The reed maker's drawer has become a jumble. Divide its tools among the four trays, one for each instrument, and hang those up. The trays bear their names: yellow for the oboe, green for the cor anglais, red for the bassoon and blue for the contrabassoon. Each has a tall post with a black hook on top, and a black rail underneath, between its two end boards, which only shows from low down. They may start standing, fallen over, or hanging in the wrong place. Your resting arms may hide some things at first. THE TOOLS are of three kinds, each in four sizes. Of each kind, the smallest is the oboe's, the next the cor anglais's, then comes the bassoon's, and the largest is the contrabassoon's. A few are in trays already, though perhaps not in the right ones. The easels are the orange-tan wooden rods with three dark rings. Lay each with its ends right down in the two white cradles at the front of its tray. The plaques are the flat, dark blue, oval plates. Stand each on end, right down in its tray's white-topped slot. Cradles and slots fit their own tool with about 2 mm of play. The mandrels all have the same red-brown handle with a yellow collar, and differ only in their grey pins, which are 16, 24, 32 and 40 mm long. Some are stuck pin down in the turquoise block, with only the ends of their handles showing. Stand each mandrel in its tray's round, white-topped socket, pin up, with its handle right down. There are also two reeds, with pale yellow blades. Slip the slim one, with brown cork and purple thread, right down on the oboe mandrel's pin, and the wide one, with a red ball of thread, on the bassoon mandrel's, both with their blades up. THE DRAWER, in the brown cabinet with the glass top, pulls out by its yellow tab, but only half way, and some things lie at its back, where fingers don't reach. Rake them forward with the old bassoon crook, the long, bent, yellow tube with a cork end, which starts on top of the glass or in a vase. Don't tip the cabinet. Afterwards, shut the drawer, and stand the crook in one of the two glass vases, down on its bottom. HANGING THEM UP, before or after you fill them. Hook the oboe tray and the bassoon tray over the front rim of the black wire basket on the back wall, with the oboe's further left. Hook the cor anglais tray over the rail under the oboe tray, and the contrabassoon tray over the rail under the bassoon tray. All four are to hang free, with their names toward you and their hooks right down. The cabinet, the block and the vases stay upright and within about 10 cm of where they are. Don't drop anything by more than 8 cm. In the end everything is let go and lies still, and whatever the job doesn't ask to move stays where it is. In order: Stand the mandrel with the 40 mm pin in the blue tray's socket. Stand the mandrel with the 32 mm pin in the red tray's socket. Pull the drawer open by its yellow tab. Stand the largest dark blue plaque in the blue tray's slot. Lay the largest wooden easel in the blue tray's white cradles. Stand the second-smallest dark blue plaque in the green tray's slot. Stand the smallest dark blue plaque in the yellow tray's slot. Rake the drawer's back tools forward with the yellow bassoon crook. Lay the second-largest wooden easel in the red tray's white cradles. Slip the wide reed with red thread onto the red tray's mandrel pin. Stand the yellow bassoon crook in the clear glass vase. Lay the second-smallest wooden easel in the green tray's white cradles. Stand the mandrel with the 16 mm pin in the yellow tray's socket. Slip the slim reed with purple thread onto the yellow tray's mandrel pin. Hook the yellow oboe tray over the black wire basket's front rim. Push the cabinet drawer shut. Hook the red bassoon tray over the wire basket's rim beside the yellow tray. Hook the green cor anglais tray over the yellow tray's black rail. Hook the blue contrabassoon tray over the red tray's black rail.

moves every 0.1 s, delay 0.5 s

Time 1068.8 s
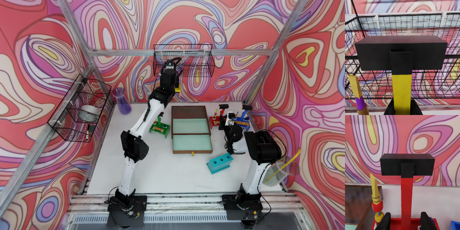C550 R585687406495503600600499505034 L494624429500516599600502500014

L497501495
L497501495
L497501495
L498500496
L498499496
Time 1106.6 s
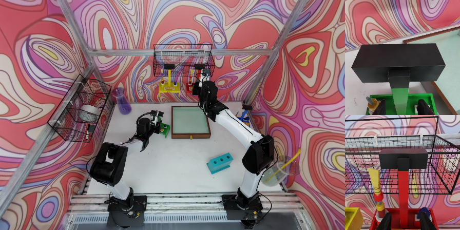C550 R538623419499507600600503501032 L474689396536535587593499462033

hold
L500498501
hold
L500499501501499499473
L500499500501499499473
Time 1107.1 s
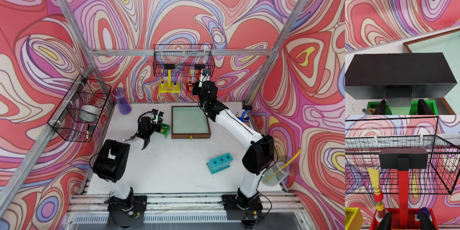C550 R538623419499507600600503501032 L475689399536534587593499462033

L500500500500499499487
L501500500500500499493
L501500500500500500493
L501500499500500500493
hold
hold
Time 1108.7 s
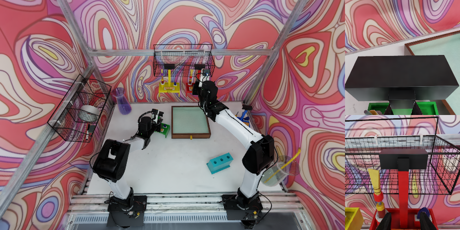C550 R538622419499507600600503501032 L475689399534535587593499464014

L499473502506500498490
L500474502506500498490
L500477503505500498490
L500485503504500499490
L500495502
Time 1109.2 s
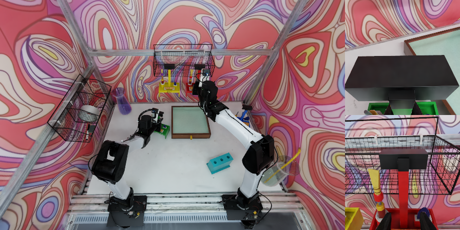C550 R538622419499507600600503501032 L475688398534539586593499464014

L499502500
L499503500
L500503500
L500503500
L500503500
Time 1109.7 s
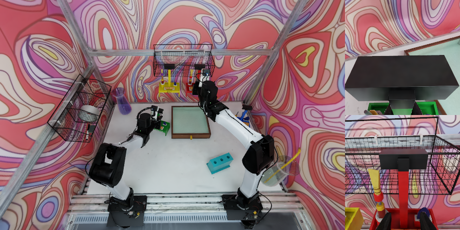C550 R538622419499507600600503501032 L475681399535533588593499464014

L500503500
L501503500
L500503500
L500503500
L500503500
L501503499
L500504499
L500504499
R513507496 L500498499
R526514492500501499500 L502491499
R535519488500502499500 L502485499
R540518488502503499500 L503472499499498500490
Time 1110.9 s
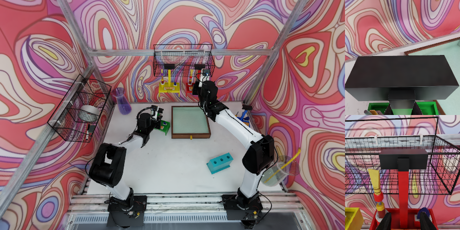C550 R538622419499507600600503501032 L475681399535533588593499463014

R537517488504502500500 L505458499
R532518488504501500500 L506447498502497499490
R531519488504501501500 L506443497502496499490
R532519488505502501500 L506447497500495499490
R532519488505502501500 L505454497498494500490
R532520488505502501500 L506459496497494500490
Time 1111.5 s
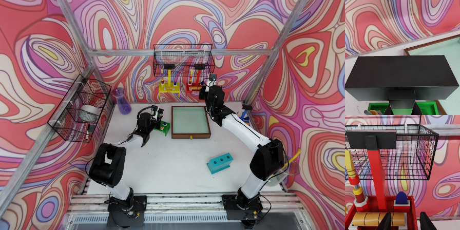C550 R551630414503510599600501497032 L476679399534536587593499463014

R532520488505501501500 L506460495497494500490
R531520488505501500500 L507460495498493500490
R531520488505501500500 L512461496498493500490
R530521488505501500500 L517465498498492500490
R529521489505501500500 L520472500498492500490
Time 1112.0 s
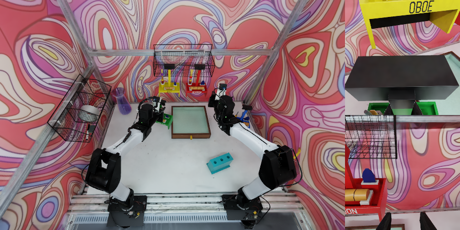C550 R567641409508509599600500492032 L481659400533532588594499465014

R530523489505502500500 L523492505496491501490
R530523489505501500500 L524510507495489502490
R529523489505501500500 L523519508494489502490
R530522490505501500500 L522523507495488502490
R529522491505501500500 L519519507498488501490
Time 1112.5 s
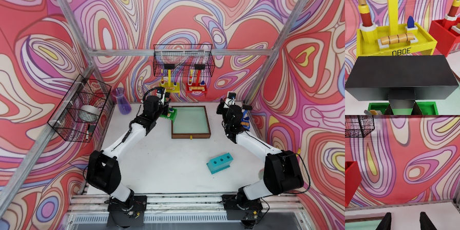C550 R580650404512507599599500488032 L490644399531529590595498468014

R528525493504501500500 L517515508500488500490
R528531495503501500500 L517514508501488499490
R528536497 L518512509502487498490
R528537498501500500500 L518511509503487497490
R528535500502500499500 L518512508503487497490
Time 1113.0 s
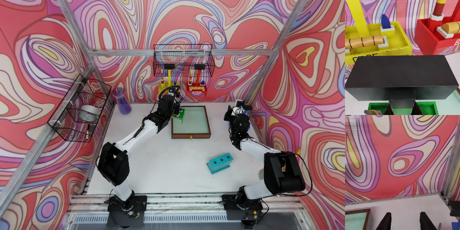C550 R595660400518504598598501482032 L504654401524536590597500475014

R526533501502500499500 L517514508503486498490
R523532502 L514513508503486498490
R515523500 L508506506503488498490
R511519501502499499500 L502500504503490498490
R509517502 L498495504504491499490
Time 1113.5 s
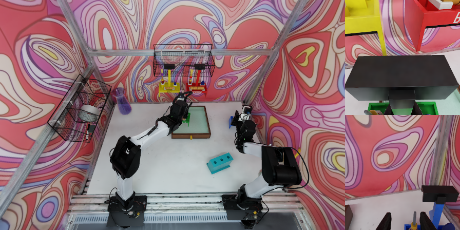C550 R609672399522504597598500478032 L514665403516537591599500483014

R510519504 L498493504504491499490
R511518504 L500495504503492499490
R508512504 L501497502502493500490
R506509503 L500498502501494500490
R505510503 L499497501501494500490
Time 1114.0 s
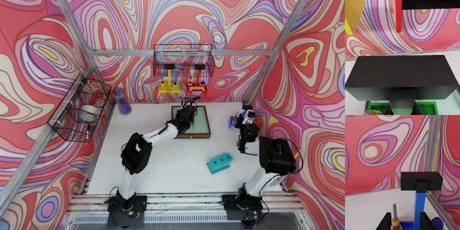C550 R616679400523503597597500477032 L518671404510537592599500490014

R506512503500500499500 L499497502501494500490
R506514502 L499498501501494501490
R505514502 L499499501501495501490
R503512501 L498499500501495501490
R502510500 L497498500501495501490
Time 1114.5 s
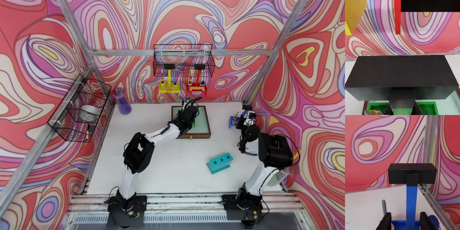C550 R620683402523502597597500477032 L520671404507535593600498493014

R501508499 L497497501501495501490
R501508499 L497497501501496501490
R501509499 L497497501501496501490
R501509499 L498497500500496501490
R501508499 L498498500
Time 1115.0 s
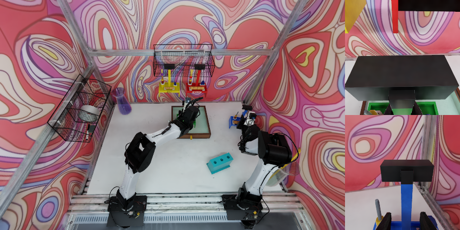C550 R621685403524502597597500476032 L520672404506535594600498494014

R500506499 L498500499
R499503498 L497504499
R499502499 L498505499
R499503499 L499504499
R499504499 L500502499
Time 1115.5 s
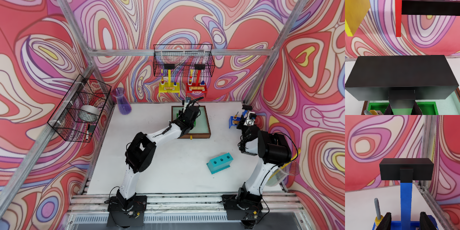C550 R622686403523502597597499477032 L520670405503533594600498498014

R499504499 L500501500
R499503499
R499503499
R500502499
hold
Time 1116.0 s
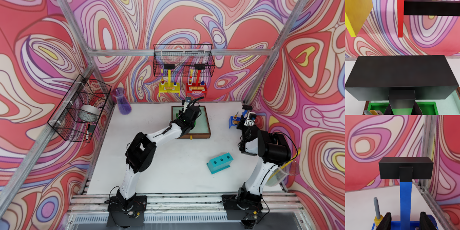C550 R622686403523501597597499477032 L520671405502534594600499499014

hold
hold
hold
L500503501
L499506501
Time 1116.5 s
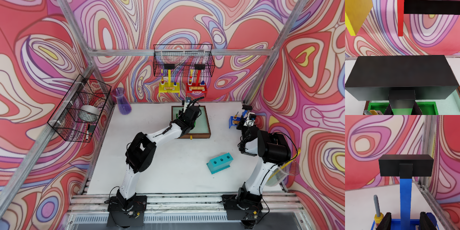C550 R622686403523502597597499477032 L520671404502534594600499499014

L499509501
L499510501
L499513501
L499516501
L498514501
L499510500
L499507500
L499505500
L499505501
L498505500
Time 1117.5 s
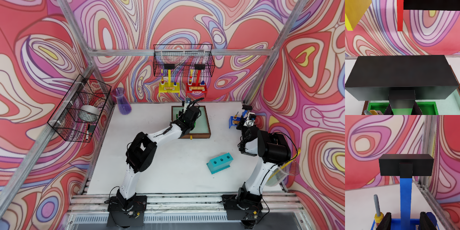C550 R622686403523502597597499477032 L520674405501534594600500499014

L499505500
L500503500
hold
L501500500500501500518
L500501500500501500518
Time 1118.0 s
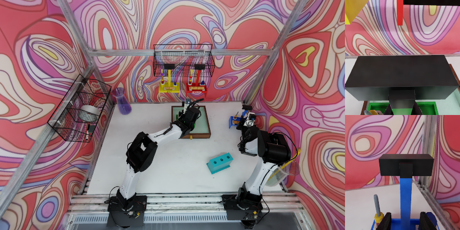C550 R622687403523502597597499477032 L520674404501534594600499499014

L500501500500501500515
L499505498
L498508497497501503500
L498508497497501503500
L498504490497500503500
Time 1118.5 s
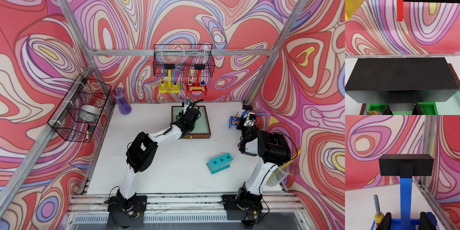C550 R622687403523502597597499477032 L520673405502532595600497498030

L499499484498500503500
L498494479
L499486477
L499480478
L498480482502498498500
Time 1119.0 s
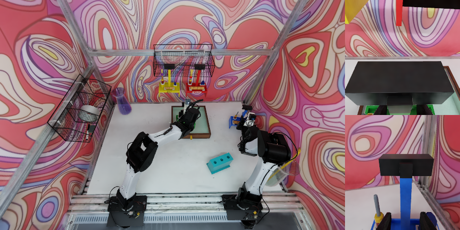C550 R622687403523502597597499477032 L520675405503533594600497498031

L496485486501498498500
L496489488
L496490488
L497489487
L497488487
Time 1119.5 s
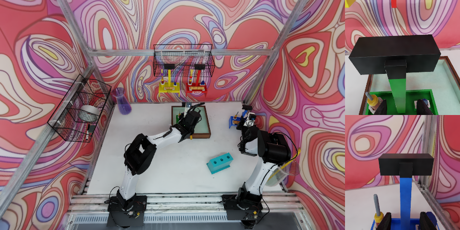C550 R622687403523502597597499477032 L520674398504535594600500496031

L497488490502497499500
L496489493502497499500
L496491495501497499500
L496491496
L497491496
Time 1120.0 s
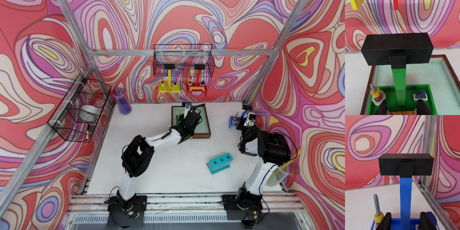C550 R622687403523503597597499477032 L520673394504535594600500496031

L497490496
L498490497
L499492497
L500495499
hold
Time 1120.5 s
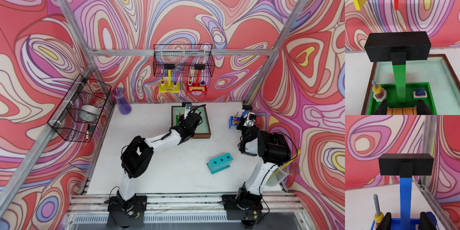C550 R622687403523503597597499477032 L520673394503535594600500497031

hold
hold
hold
L501499501
L501500501507501500500
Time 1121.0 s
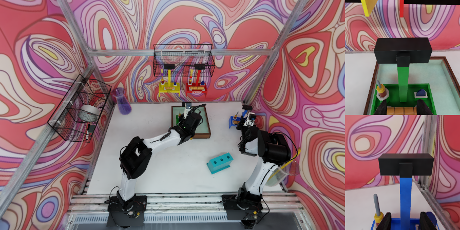C550 R622687403523503597597499477032 L519671393502534594600499498031

L501502500512500500500
L501506500516500500500
L501505500517500500500
L502501503517500499500
L501504504517500499500
L502510504515500501500
L502517503513500502500
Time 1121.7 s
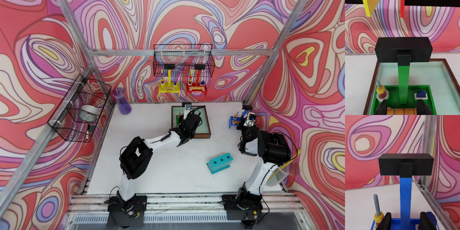C550 R622687403523503597597499477032 L519673392502526596600499498031

L502518504512500503500
L501516504511500502500
L500515503511500502500
L500516503511500503500
L499517504511501503500
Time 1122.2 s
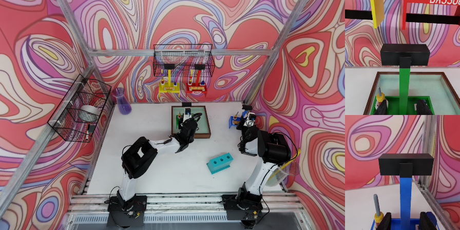C550 R622687403523503597597499477032 L519672393502509600600497499031

L499519505511501503500
L498517504508501503500
L498516504509501503500
L498514506510501504500
L498515506508501504500
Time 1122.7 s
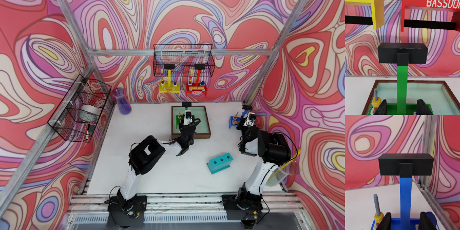C550 R622687403523503597597499477032 L520673394501495600600496499031

L499513506505501504500
L499507504503502503500
L500505504503502503500
L500508504502502503500
L501510504501502504500
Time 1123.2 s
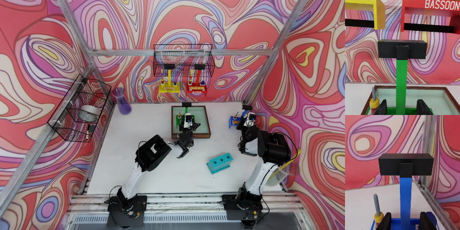C550 R622687403523503597597499477032 L520677395500484599600497500031

L501511504500502504500
L501510503499501503500
L501505501
L501502500
hold
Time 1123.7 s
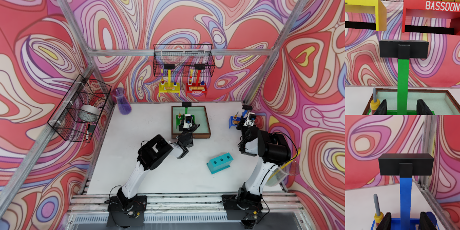C550 R622687403523503597597499477032 L519677396500481598600497499031

hold
L500501507
L500500512
L500500515
L499501515
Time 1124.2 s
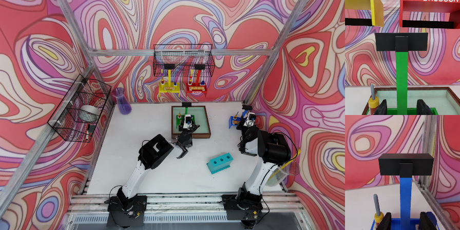C550 R622687403523503597597499477032 L520678397502481598600499498031

L501503511
L502504510
L502504509
L502504510
L501503511
L501504508
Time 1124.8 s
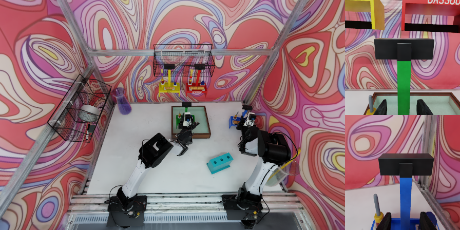C550 R622687403523503597597499477032 L519677401501480598600498499031

L501505505
L501506502
L501505501
L501505501
L501504501
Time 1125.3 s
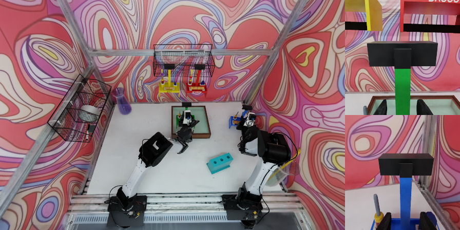C550 R622687403523503597597499477032 L520676404501480598600499499031

L501504501
L501503501
hold
hold
hold
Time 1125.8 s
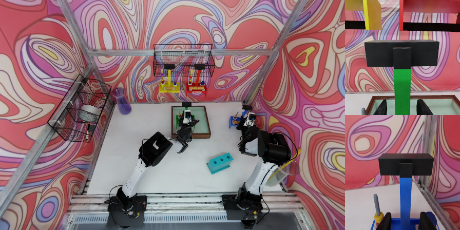C550 R622687403523503597597499477032 L520677405501481598600499498031

hold
L499499500501500500475
L499499500501500500475
L499499500501500501488
L500499499501501500493
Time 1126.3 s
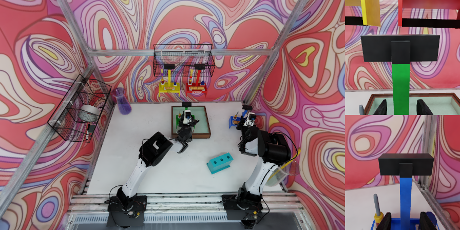C550 R622687403523503597597499477032 L520678405502482598600499498031

L500499499501501500493
L500499499501501500493
hold
hold
hold
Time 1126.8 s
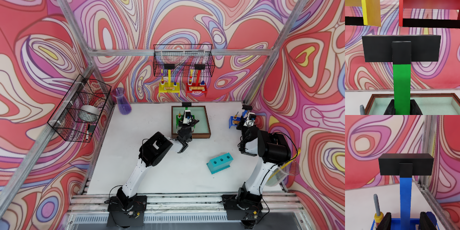C550 R622687403523503597597499477032 L520678405501482598600499498014

hold
L500493499
L500487499
L500479499
L500470499
L500470499
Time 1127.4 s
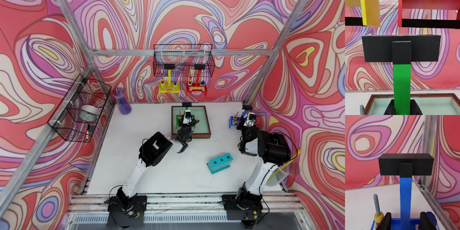C550 R622687403523503597597499477032 L520678405502482598600499498014

L500471498
L499472498
L498472498
L498472498
L498472498
L498473498502499498490
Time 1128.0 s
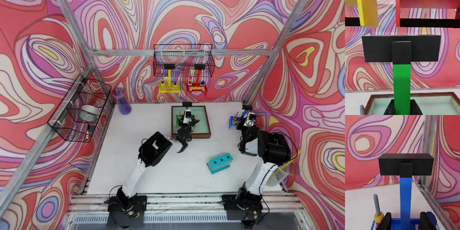C550 R622687403523503597597499477032 L520678405503483599600501497014

L498476498503499497490
L498481498503499497490
L499489499503499497490
L499495499
L500497499
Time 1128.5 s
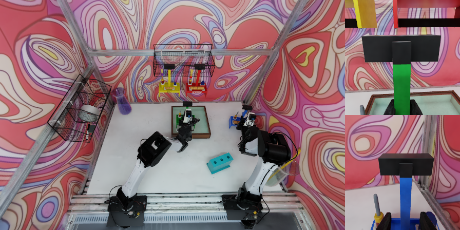C550 R622687403523503597597499477032 L520676405504485599600503497014

L499497500
L499497500
hold
hold
L501503500
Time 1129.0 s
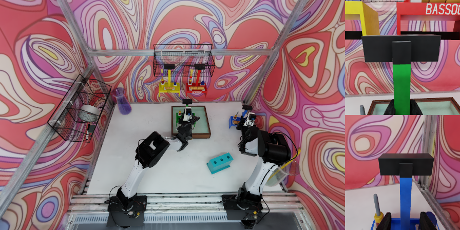C550 R622687403523503597597499477032 L520671405503483599600501497014

L501504500
L501504501
L501504501
L492500500498499501490
L483495498
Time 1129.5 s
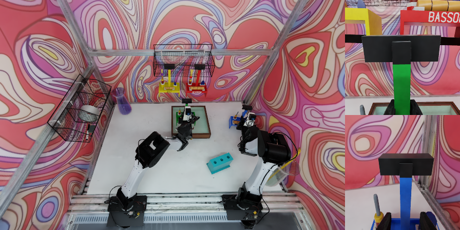C550 R622687403523503597597499477032 L519670405502481598600499498014

L470495496498499502490
L457493495498499502490
L456490497
L460492499499501500490
L469496499500503500490
L475501498500505500490
L480503498500505500490
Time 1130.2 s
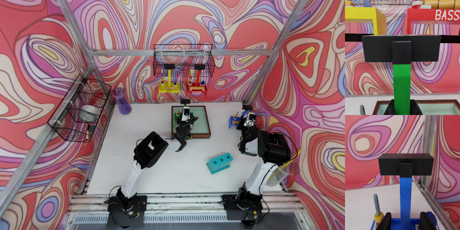C550 R622687403523503597597499477032 L513670404500483599600501500014

L483501497500504499490
L487498498501504498490
L490496498501503497490
L491496499501503497490
L491498499501502498490
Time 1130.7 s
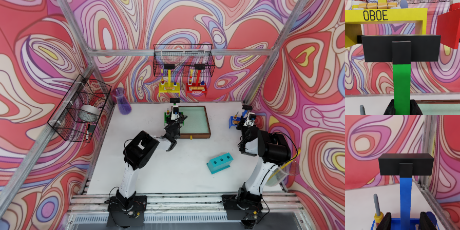C550 R622687403523503597597499477032 L498671405499485599600505502014

L490499500501502498490
L489499500
L491499499
L494499498
L497499497
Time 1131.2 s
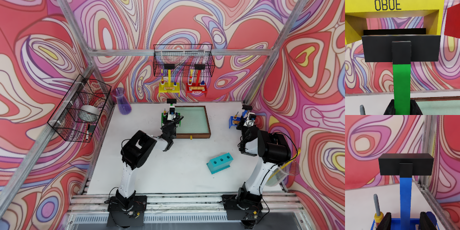C550 R622687403523503597597499477032 L495671406500486599600505501014

L498499496500502498490
L497499496
L497499496
L498498497
L498495499
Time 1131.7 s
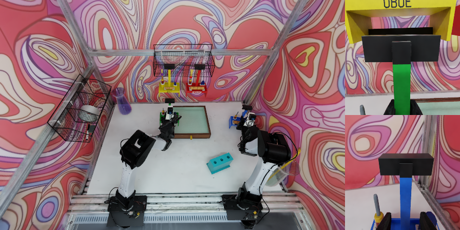C550 R622687403523503597597499477032 L493672407500485599600505501014

L499495499
L499498500
hold
L500502500
L500502500
